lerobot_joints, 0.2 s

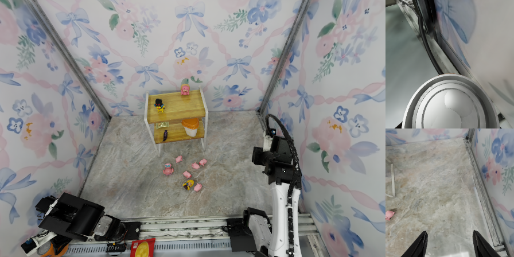R joints -17 51 62 -56 -5 -4, 249 -365 260, 69 -13 -71, -18 -98 0, 55. L joints 73 73 28 -27 -49 -67, -55 549 65, -66 41 -62, 54 84 -2, 62. Camera -100 -71 892, 62 1 -78, -3 -100 -3
{"right_j1.pos": -16.8, "right_j2.pos": 50.8, "right_j3.pos": 62.2, "right_j4.pos": -56.1, "right_j5.pos": -4.6, "right_j6.pos": -4.3, "right_grip.pos": 60, "left_j1.pos": 72.9, "left_j2.pos": 73.4, "left_j3.pos": 28.2, "left_j4.pos": -27.0, "left_j5.pos": -48.9, "left_j6.pos": -66.6, "left_grip.pos": 68}

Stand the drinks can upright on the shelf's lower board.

{"right_j1.pos": -16.8, "right_j2.pos": 50.8, "right_j3.pos": 62.2, "right_j4.pos": -56.1, "right_j5.pos": -4.6, "right_j6.pos": -4.3, "right_grip.pos": 59, "left_j1.pos": 72.8, "left_j2.pos": 68.7, "left_j3.pos": 35.4, "left_j4.pos": -35.4, "left_j5.pos": -51.7, "left_j6.pos": -66.9, "left_grip.pos": 56}
